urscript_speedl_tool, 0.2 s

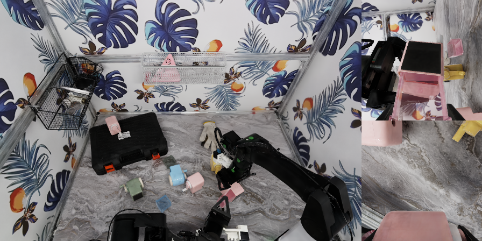R 189 742 334, -17 98 -11, 83 21 51, 77. L 157 735 257, 46 5 89, -10 99 0, 54. Camera 872, 0 74 67, 100 0 0

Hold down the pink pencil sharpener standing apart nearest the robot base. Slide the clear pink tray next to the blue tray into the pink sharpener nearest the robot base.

speedl(in_tool([0.000, 0.000, 0.000, 0.00, 0.00, 0.00]), a=5) # right
rq_move(158) # right
speedl(in_tool([0.002, -0.001, 0.000, 0.00, 0.00, 0.00]), a=5) # left
rq_move(220) # left
